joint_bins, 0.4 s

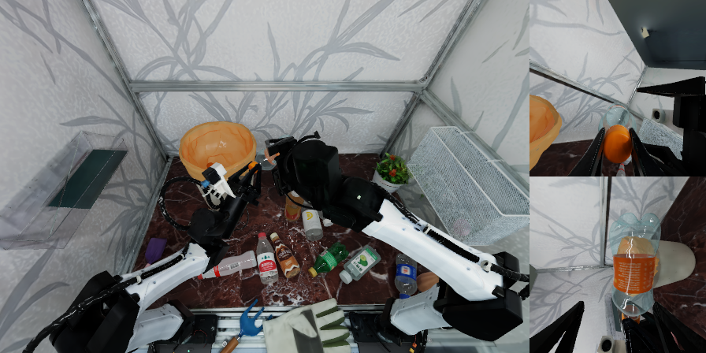R joints 54 90 98 -26 23 95, 333 37 409, 83 48 -29, -23 -18 -96, 85. L joints -35 74 35 68 -4 -30, 327 85 379, 76 -46 45, -64 -60 47, 30. Camera -49 59 795, 64 0 -77, -1 -100 0

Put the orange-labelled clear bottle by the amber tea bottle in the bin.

120 106 120 98 111 114 229 143 107 133 88 123 163 0
